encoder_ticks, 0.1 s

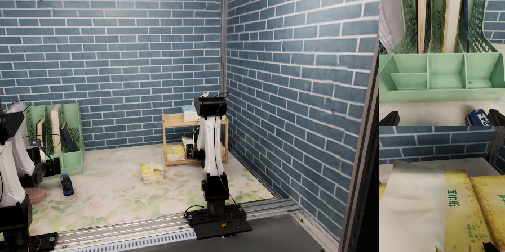R joints -5 105 29 58 2 0, 437 -350 73, 94 -12 -31, -12 -99 0, 63. L joints -1 87 13 62 -5 -2, 367 314 105, 97 7 -22, 8 -100 1, 93. Camera -765 -41 581, 93 -21 -30, -23 -97 -1
1993,3243,2383,2709,2068,2052,63,2032,3041,2193,2754,1992,2030,93

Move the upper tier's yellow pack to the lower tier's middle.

1990,3279,2417,2677,2059,2048,40,2032,3041,2193,2754,1992,2030,93
